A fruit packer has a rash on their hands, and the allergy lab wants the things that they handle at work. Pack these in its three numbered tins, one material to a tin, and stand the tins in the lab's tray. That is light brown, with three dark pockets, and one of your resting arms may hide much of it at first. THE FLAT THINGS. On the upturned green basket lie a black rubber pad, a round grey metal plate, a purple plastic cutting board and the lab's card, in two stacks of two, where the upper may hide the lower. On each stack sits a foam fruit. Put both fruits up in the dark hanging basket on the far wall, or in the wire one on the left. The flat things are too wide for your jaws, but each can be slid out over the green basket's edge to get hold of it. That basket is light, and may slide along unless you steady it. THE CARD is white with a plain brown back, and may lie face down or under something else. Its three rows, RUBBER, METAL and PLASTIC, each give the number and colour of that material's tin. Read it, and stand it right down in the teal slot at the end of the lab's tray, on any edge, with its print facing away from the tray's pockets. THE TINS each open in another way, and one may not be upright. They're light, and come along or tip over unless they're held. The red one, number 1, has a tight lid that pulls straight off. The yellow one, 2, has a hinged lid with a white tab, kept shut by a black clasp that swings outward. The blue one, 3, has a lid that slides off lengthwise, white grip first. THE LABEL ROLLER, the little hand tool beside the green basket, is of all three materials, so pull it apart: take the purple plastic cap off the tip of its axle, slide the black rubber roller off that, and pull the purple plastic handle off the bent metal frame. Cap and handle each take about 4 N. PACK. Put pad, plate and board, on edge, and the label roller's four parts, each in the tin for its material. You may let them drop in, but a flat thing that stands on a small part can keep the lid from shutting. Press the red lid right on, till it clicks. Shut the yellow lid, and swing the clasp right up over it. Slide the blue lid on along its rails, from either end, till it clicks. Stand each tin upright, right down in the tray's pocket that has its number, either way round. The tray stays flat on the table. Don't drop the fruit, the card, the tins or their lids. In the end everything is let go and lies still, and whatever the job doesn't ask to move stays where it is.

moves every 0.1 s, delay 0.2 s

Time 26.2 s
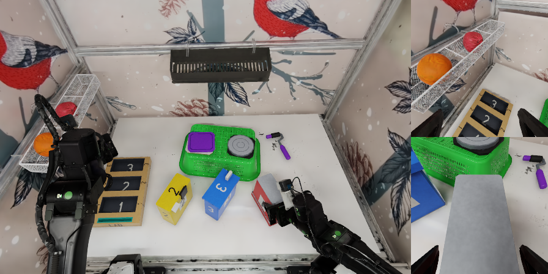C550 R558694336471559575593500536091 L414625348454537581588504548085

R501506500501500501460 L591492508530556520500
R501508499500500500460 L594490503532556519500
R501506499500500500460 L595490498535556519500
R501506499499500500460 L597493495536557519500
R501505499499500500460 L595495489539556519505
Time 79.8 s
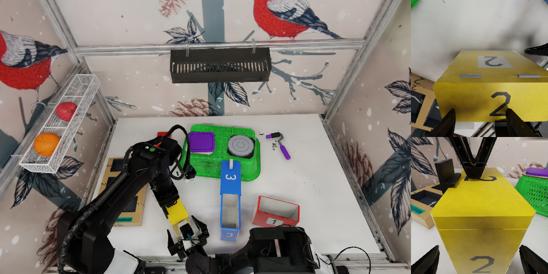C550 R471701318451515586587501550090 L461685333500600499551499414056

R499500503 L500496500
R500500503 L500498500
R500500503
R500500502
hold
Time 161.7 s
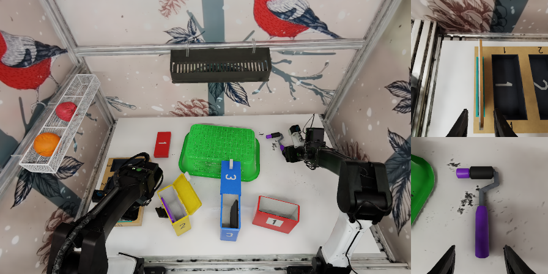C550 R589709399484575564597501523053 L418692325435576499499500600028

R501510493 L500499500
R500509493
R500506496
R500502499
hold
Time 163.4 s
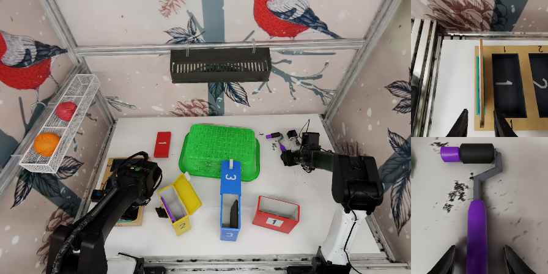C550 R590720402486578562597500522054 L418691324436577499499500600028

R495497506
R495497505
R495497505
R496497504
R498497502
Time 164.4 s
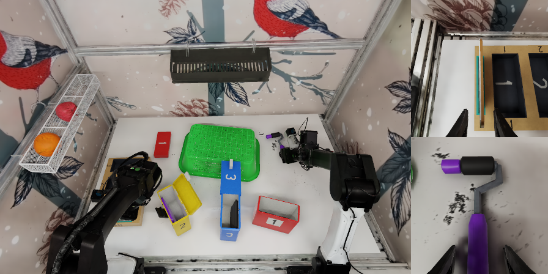C550 R589720404485577563598501522054 L418691324436577499499500600028

R500499500500499500460 L508479504501508501500
R500499500501499500465 L525464511503521501500
R500499500501499500480 L541454517503532502500
R500499500501499500481 L556453522503542504509
R500499500501499500481 L562456524503546506509
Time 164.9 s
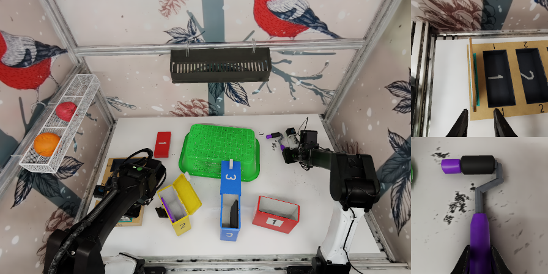C550 R588720404485577562598501522021 L424685328438578511511495599028

R500489500 L565462526503548507510
R500479499 L568464530504549507506
R492459492507499501490 L571467536506550507509
R485440485512498501490 L577468541507552506506
R471424477518492502490 L581472545508553506508
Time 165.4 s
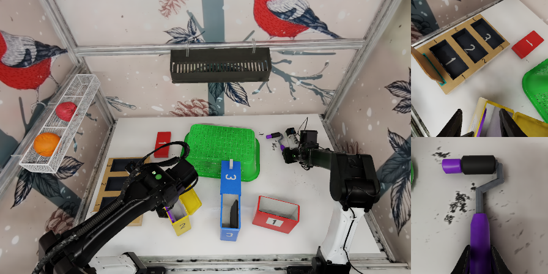C550 R588719404485577562597501522020 L451670337457574551568490573043

R461419475521487503490 L586472549509555505505
R450424476520478503490 L582480549509552503500
R444431476518472502490 L579484549509549501500
R435442476513464501490 L562491543508538499500
R429453471508458500490 L546496538507528498500
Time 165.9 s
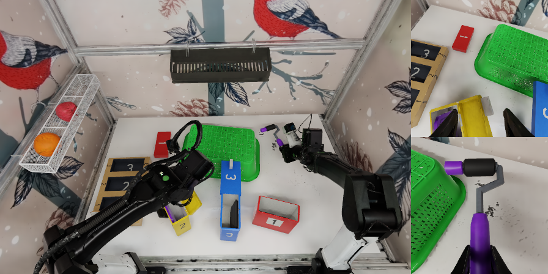C550 R573692395471563572592497539020 L480663352495568573599493513051

R424461470504454500490 L531495526506518497500
R421463469503452501490 L522495516505512497500
R420472465500452502490 L516496509504508497500
R420487461495452502490 L512497507503505497500
R430498460493458502490 L510498507502503497500
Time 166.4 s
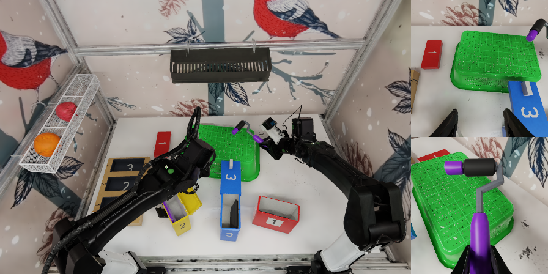C550 R547677388439558555563493577020 L488662360510566574600494492051

R441499461493463502490 L509499506502503497500
R458497466494473503490 L508499506502502497500
R470494473496480503490 L505500504
R484494481497488503490 L503500503
R492495487498493503490
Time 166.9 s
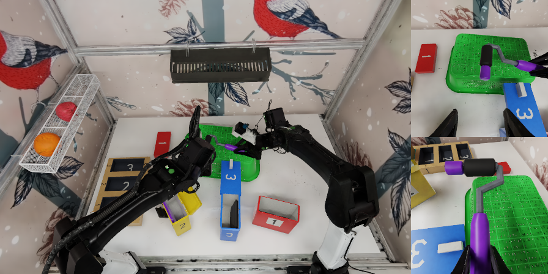C550 R521676377421559516519498598020 L491662361514564575599492488051

R496495492498496503490
R497495494499496503490
R497495494499497503490
R497495495499497503490
R498496496499498502490
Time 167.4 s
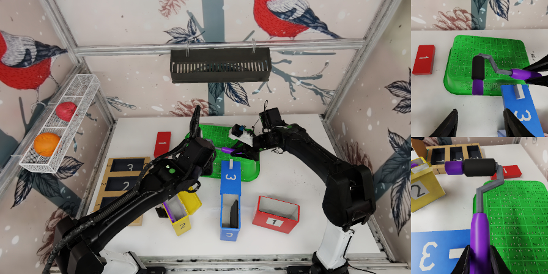C550 R520676375420559513515499599020 L491662362515564576599491488051

R498497498
R499497499
R499498500
hold
hold
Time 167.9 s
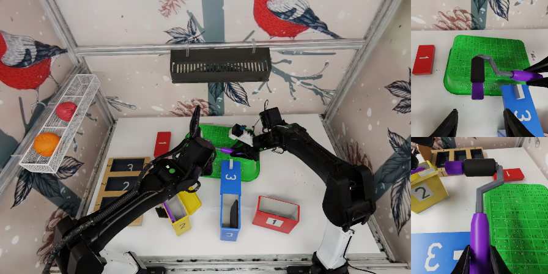C550 R519674374419557510513500599020 L491662362515564576599491488051

hold
L500505505
L500510510
L502515515499500499500
L505516518
L507513518501502497500
L508509518502502496500
L508503512502503496500
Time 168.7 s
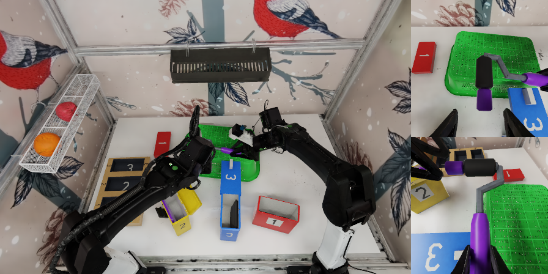C550 R519674374419557510513500599020 L490669366512566574599492490051

L508498507502503497500
L507495503502502498500
L505496502502502498500
L505496502
L505496502
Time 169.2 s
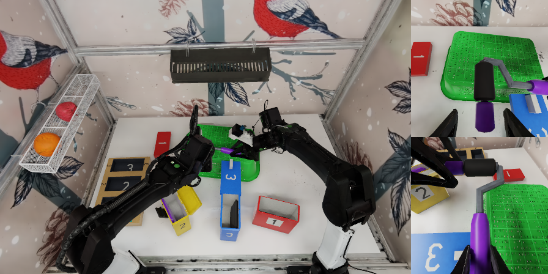C550 R519674374419557510513500599021 L491670369514565574599490490051

L503497501
L502498501
hold
hold
hold
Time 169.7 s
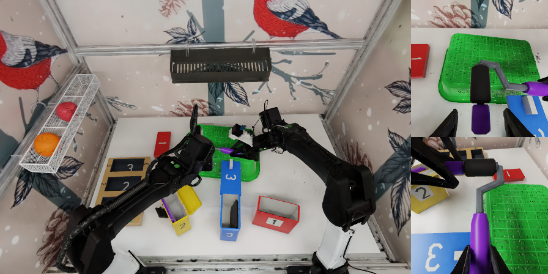C550 R519674374419557510513500599021 L492670369516564575599489488051

hold
L500500499500500500460
L500500499500500500460
L500500499500500500467
L500500499500500501483
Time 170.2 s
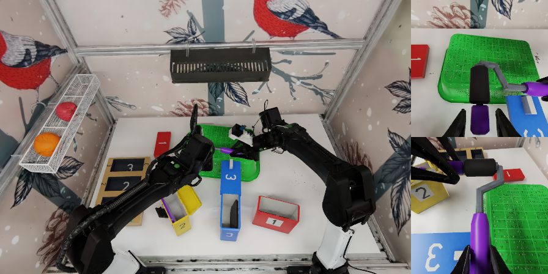C550 R519674374419557510513500599021 L492669370517564575599489488025

L500500500500500500484
L500500500500500500484
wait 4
L499499495
L499500491
L498499485
L496498479
R501499501 L496497474
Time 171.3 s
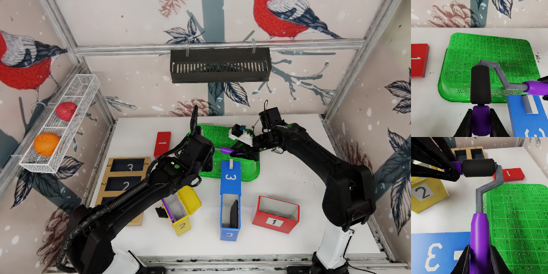C550 R519675374419558510512501599021 L492670369516564575599489488017

R502498503 L496497471
R504499505 L498499477
R506500509502503499490 L499501482497501500490
R506501511503504498490 L500505486496502501490
R507502511503504498490 L500505486495502501490
